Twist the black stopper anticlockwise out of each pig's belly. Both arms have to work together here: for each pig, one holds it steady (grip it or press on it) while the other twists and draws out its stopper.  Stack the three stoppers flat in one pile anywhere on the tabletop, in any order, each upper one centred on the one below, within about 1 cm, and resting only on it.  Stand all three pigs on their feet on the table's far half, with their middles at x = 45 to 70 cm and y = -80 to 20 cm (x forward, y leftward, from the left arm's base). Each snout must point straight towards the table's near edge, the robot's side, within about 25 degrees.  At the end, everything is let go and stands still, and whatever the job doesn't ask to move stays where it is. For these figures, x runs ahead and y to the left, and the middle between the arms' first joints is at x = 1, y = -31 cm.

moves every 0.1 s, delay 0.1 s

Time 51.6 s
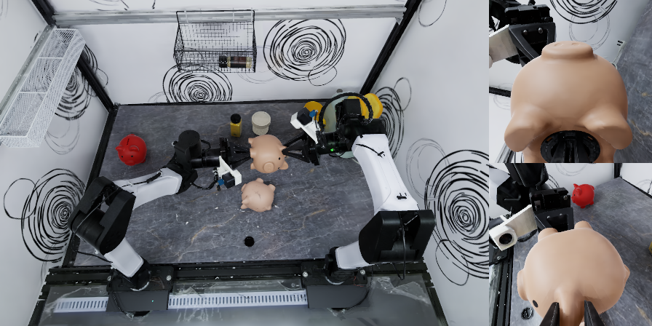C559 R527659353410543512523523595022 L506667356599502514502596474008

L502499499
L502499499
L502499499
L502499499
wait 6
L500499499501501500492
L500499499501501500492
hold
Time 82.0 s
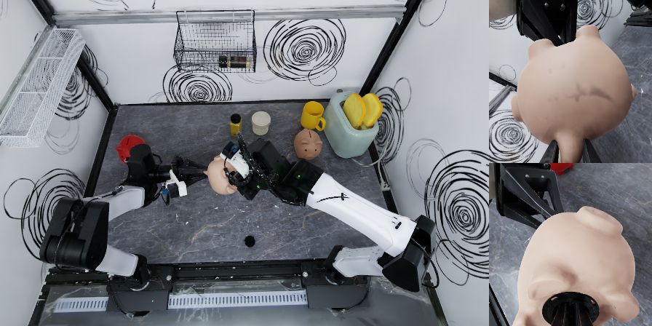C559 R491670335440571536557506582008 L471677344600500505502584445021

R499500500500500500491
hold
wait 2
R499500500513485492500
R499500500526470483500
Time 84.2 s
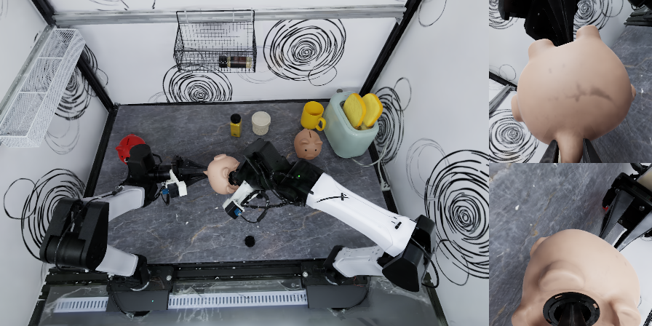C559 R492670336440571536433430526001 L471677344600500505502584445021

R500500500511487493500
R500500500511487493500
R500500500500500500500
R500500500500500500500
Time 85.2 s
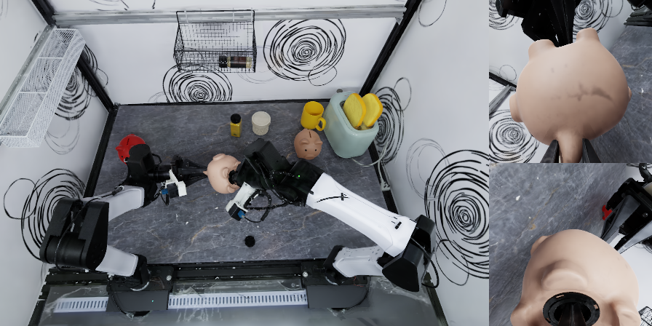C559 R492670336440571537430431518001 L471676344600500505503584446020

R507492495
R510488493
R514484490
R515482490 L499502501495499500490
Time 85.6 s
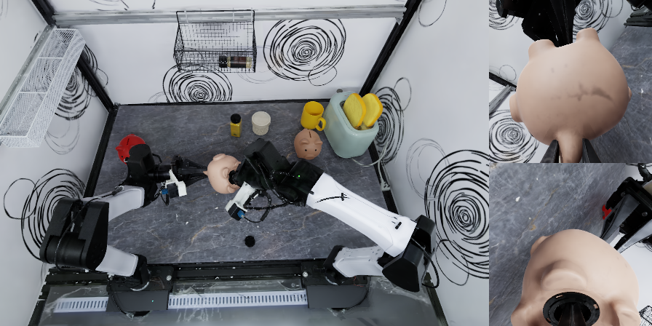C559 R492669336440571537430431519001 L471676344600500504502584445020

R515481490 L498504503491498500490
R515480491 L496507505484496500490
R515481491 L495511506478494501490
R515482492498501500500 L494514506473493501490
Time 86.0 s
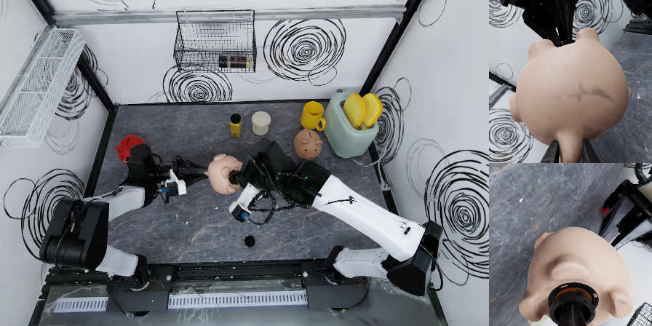C559 R495666334440571537430431519001 L471676344600500504503578437020

R514482492498501499500 L493517506470492501490
R512484491496501498500 L493518505468492501490
R512487490494501496500 L493518505467492501490
R511493488492501494500 L493518505467492501490
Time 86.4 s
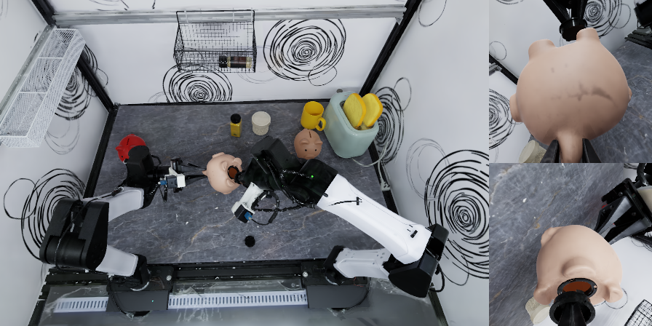C559 R497662332441572536430432520001 L470678345600501508506559420020

R510500487490501493500 L493518504467491501490
R509508485489501491500 L493517504467491501490
R509511484489501491500 L493516504468491501490
R508513482489501491500 L493515505468491501490
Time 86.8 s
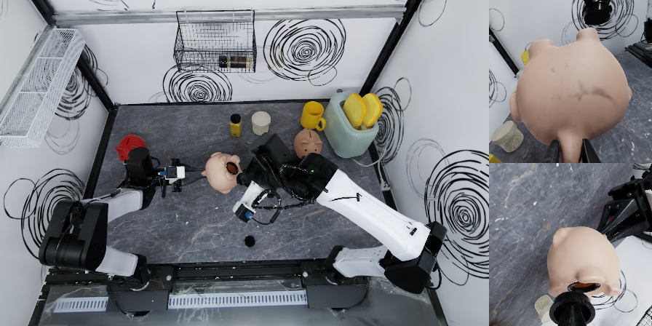C559 R498664331446579531425439526001 L468681346599503513511534406020

R508514481490501491500 L492516505468491500490
R507516481490501491500 L492516505468491500490
R507517481491502491500 L492515505468491500490
R508520482492502491500 L493515504468491500490
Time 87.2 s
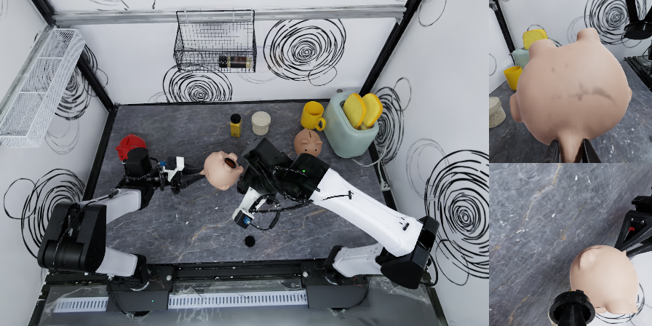C559 R498669326452585524421447531001 L467683347598506517517505402020

R509523481492502490500 L493513505469491500490
R510528481491502489500 L493512506469490500490
R511531481491502488500 L493511508469490500490
R511531482492503488500 L493509509470490500490
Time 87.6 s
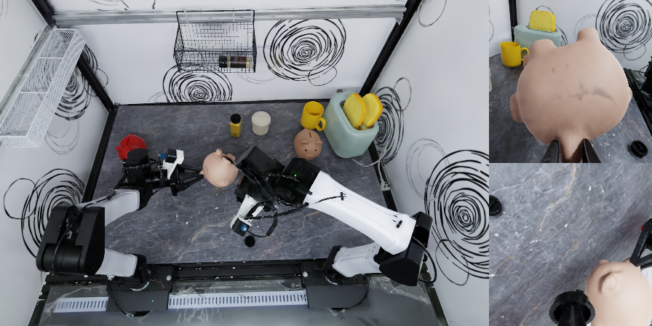C559 R498675321458589519418454534001 L465685347597511521523476406020

R511530482492503489500 L493508511471490499490
R511530483493503489500 L493505513472490499490
R511530484493502489500 L493504514473490499490
R510529485494502489500 L494504515473490499490
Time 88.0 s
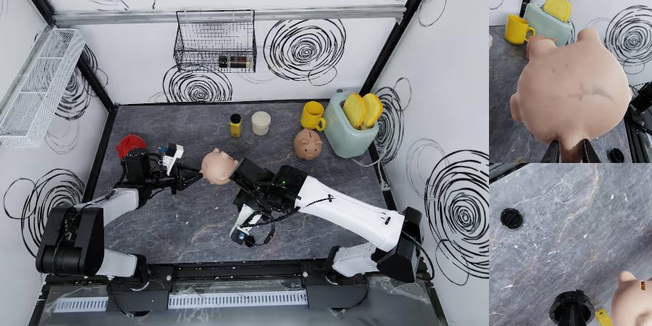C559 R499684317467593514415464537001 L464686349596515525529449419020

R509528485494502490500 L494505515473490499490
R509527486495502490500 L494506515472489499490
R510528486495502489500 L493507516471489499490
R510528486495502489500 L493508517471489499490
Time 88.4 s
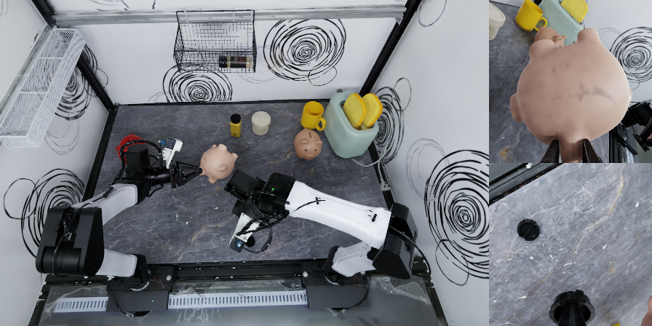C559 R500692313474596510412473539001 L463686352594519528533429437020

R511528487494502489500 L494509518471489499490
R512527487494502488500 L494511519471489499490
R512527487495502488500 L494511519470488499490
R513526487495502487500 L494511520471488499490
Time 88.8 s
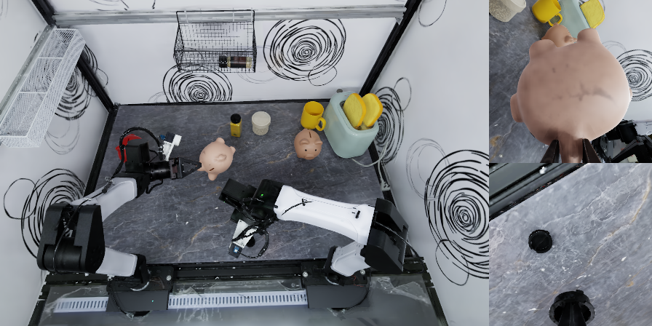C559 R500701310483598506411482541001 L462686357592524530535414462020

R515525488495502487500 L494510520471488499490
R516522491495502487500 L494511521471488499490
R517520492495502487500 L494511521471488499490
R516517493496501488500 L495512522471487499490
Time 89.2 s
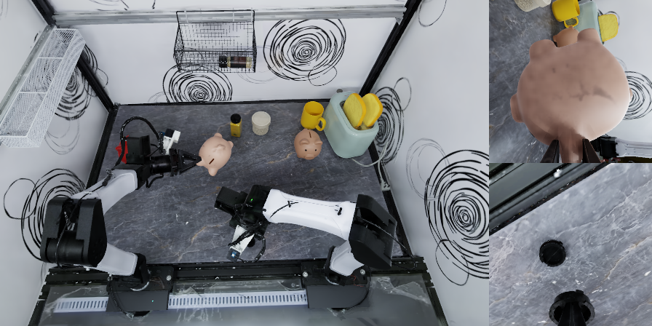C559 R501709308493600502410492544001 L461686363590530532534406493020

R516516493497501490500 L495512521471487499490
R515513493498500492500 L495512522471487499490
R513511494498500494500 L496512522471487499490
R511507495498500494500 L496513522471487499490
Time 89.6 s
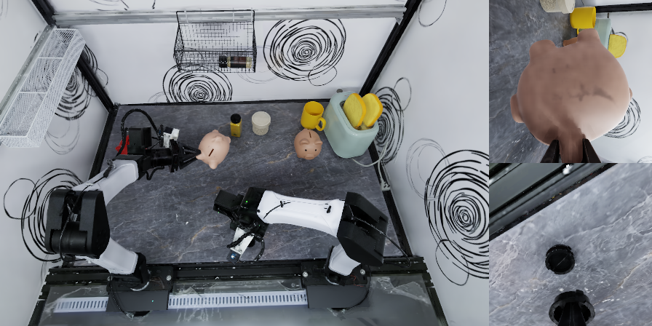C559 R502712308496600501410496544001 L461686369587535534531407518020

R511504495498500495500 L497514521471487499490
R511503495498500495500 L497515520471487499490
R512502495498500495500 L497515520471486499490
R512502494498500494500 L497515520472486500490
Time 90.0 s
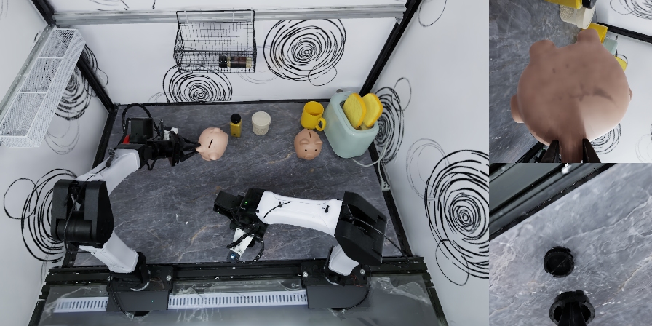C559 R502713308495600501410495544001 L460686375584541534524414545020

R512501494498500494500 L498515520472486500490
R512501494498500494500 L499516519472486500490
R511501495498500495500 L500518518471486499490
R508501497499500497500 L500519516471485499490
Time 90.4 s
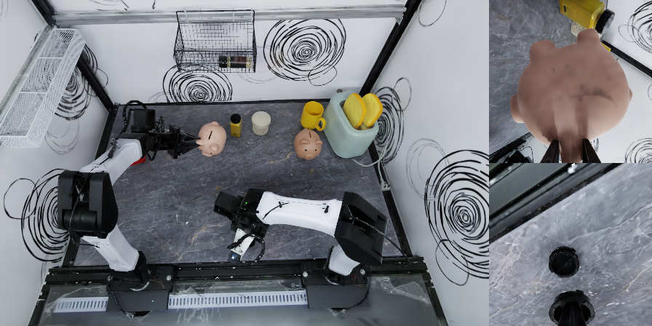C559 R504713307498600500410499544001 L459687382581547534514427567020

R505501498 L499519515472485500490
R502500500 L499518510478489501490
L499517509480490501490
R498499501 L499518508481490501490
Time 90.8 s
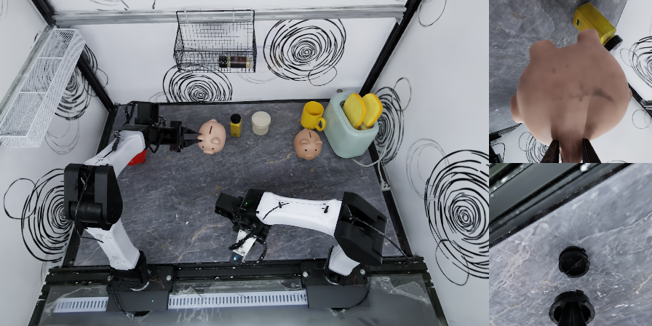C559 R506714307501600500410501544001 L459688386579552533504442582020

R498499501 L500519509481490501490
R498499501 L500518506485493501490
R498499501 L500518506484492501490
R498499501 L499518506483491501490
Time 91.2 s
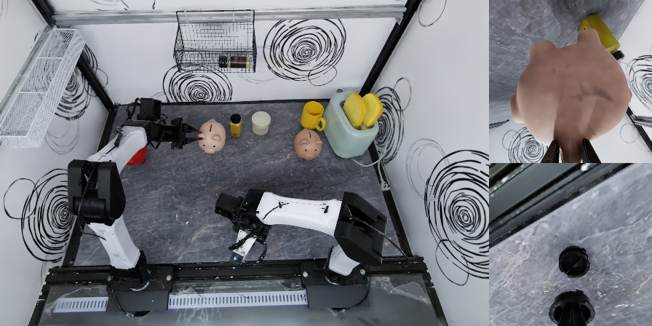C559 R506714307501600500410501544001 L459689388577555532496454589020

R498499501 L500518507482490502490
L500517505486493502490
R498499501 L499516502490496502490
L499516500493498502490
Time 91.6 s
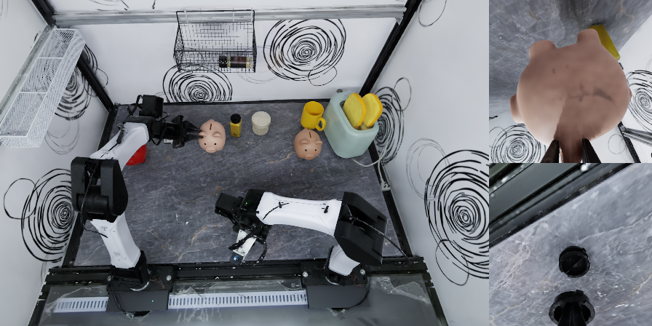C559 R506714307501600500410501544001 L460690390575558531489464593020

L499516500495499502490
L499515501496499502490
L499515501496499502490
L499513501497499502490
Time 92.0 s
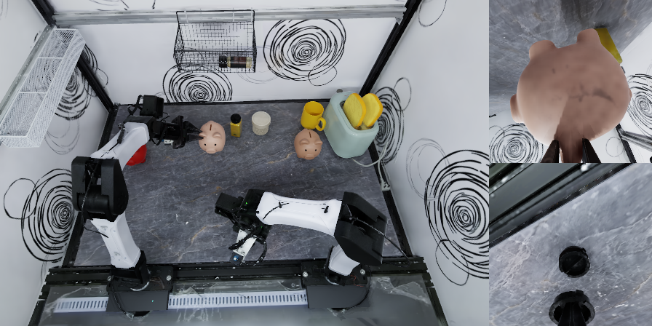C559 R506714307501600500410501544001 L460692390575559530488467594020

L499508500
hold
hold
hold
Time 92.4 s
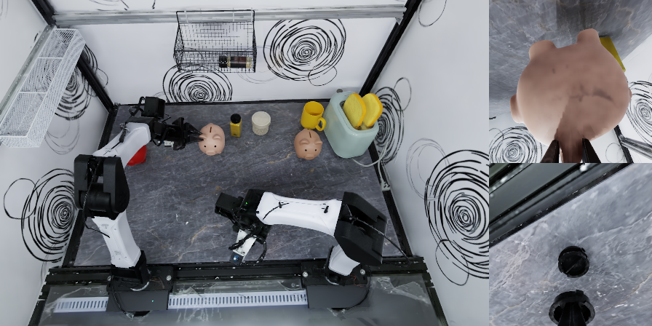C559 R505714307501600500410501544001 L459694390574561530488468594020

L501503500
L501506500
L500509500
L500511500
L500511500499500500490
L499511499
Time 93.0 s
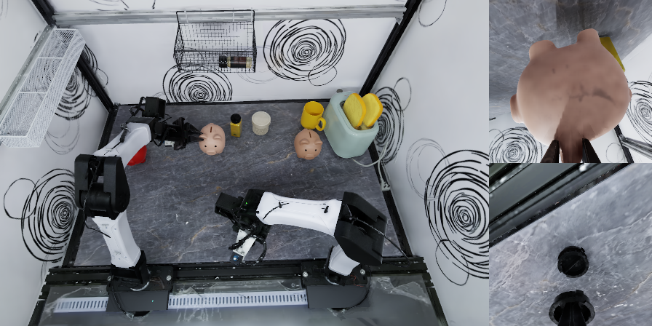C559 R505714307500600500410501544001 L460695390574561530488468594020

L499509498
L499507498
L499506498
L499506498
L499505498
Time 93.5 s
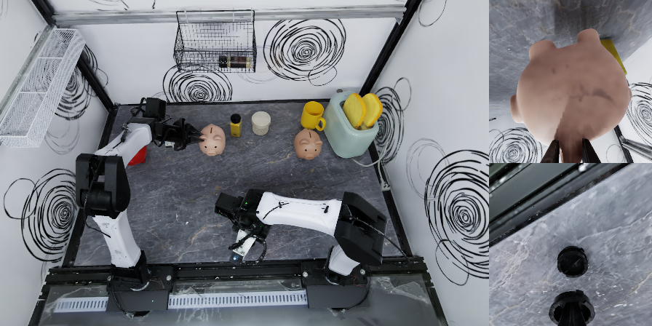C559 R505714307500600500410500544001 L460696390574561529488469594020

L500504499
hold
hold
hold
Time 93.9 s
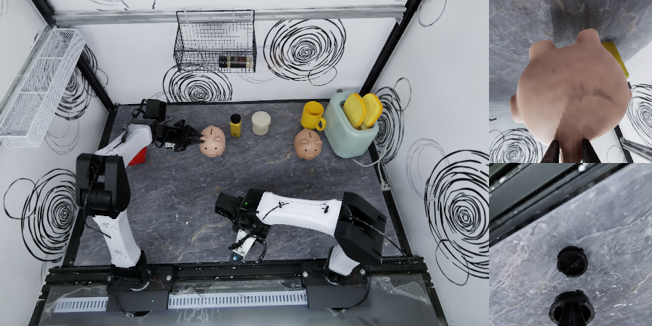C559 R505713307500600500410500544001 L460697390574561529488469594020

hold
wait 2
R499510498 L500504499
R497520496 L500508499500499500490
R498520496 L500507499
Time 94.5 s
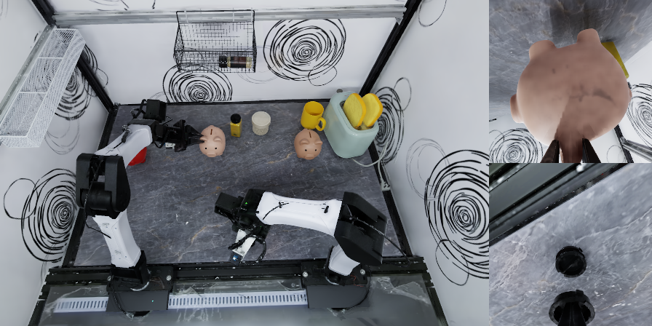C559 R504714307498600501410498544001 L460698390574561529488469594020

R502526494499500497500 L500507500
R503528494499500497500 L500505502501498500490
R504524494499500497500 L500504501
R505521495499500497500 L500506501501498500490
